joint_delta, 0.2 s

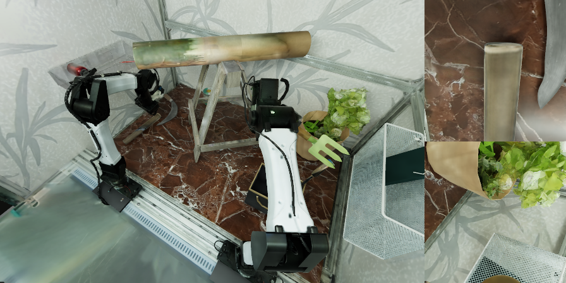R joints 29 83 97 -64 47 -52, 351 -253 359, 73 -43 -54, 49 -23 84, 25. L joints 16 102 77 -50 -12 21, 362 434 105, 19 23 -95, -5 -97 -25, 58. Camera -117 -236 782, 54 32 -78, 51 -86 0

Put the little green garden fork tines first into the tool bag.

R503465492489574757475 L500500500500500501501
